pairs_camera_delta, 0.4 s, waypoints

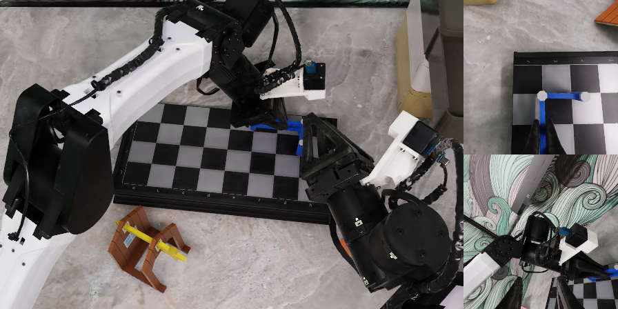R 105 -33 595, -34 -86 38, 53 16 83, 34. L 78 -53 785, 57 47 68, -11 86 -50, 5. Camera 731, -1 -50 -87

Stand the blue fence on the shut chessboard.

R: position x=+0 y=+0 z=+0 rotation rx=+0.0 ry=-0.1 rz=+0.0 grip=-1 | L: position x=+2 y=+2 z=+3 rotation rx=+0.4 ry=+0.6 rz=-0.2 grip=-5
